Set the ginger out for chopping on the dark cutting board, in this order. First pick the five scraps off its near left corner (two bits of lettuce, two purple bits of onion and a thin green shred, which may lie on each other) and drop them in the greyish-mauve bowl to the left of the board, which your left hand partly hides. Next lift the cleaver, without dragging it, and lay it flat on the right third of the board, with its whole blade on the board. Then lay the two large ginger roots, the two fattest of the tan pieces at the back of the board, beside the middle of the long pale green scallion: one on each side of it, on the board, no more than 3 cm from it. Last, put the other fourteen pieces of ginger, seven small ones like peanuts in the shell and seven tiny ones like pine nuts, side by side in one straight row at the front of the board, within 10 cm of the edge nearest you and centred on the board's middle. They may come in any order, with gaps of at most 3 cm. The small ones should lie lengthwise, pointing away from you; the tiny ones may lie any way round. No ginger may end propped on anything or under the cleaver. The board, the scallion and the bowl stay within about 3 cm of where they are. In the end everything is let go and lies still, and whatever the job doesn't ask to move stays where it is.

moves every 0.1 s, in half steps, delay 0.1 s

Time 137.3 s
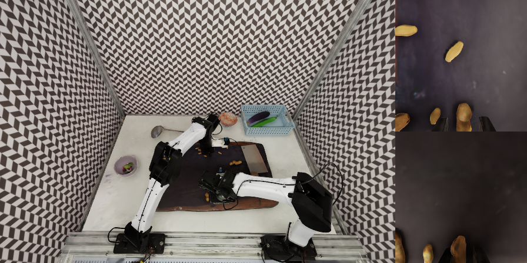C551 R529709318498598519600501504020 L514703378521598502513499401029

R487456498500498506500 L492520494
R489458500 L490520493496496504500
R492460497 L490520493496496504500
R492462497 L489522491496496504500
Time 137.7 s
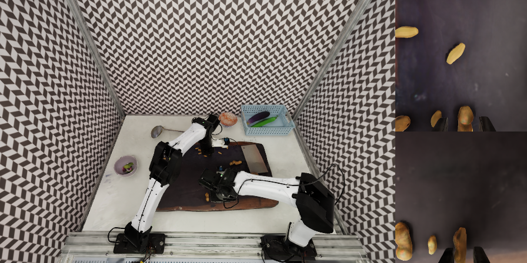C551 R529705318498598519600501504020 L514703379522598503513500401029

R490466498 L489522491496496504500
R489470497 L489520491496496504500
R489476497 L490514493496496504500
R489478497 L490514493496496504500
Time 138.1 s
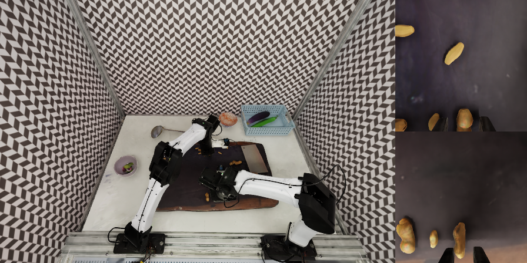C551 R529703318498598519600501504020 L514704379522598502513500401029

R487478498500500506500 L490514493496496504500
R487478498501500507500 L490512493496496504500
R489480500500500506500 L493510496
R493488498 L496504498
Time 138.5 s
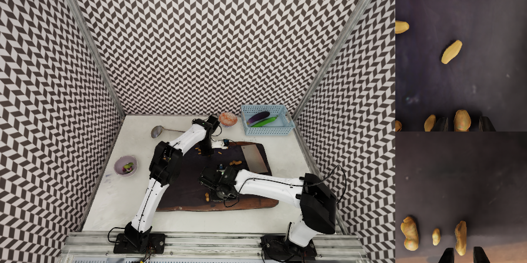C551 R529702318497598520600502504020 L513706378521598502515498401029

R496496498 L496502501
R499502496 L496502501
R500504497
R500504497
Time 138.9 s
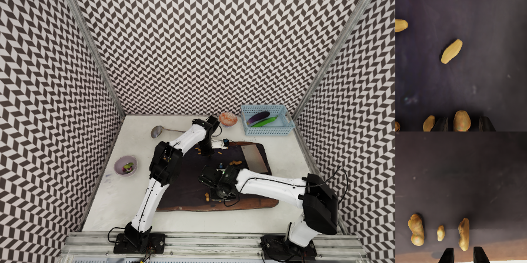C551 R528700318496598519600503504020 L513706378521598501515498401029

hold
hold
hold
L499500499500500500472
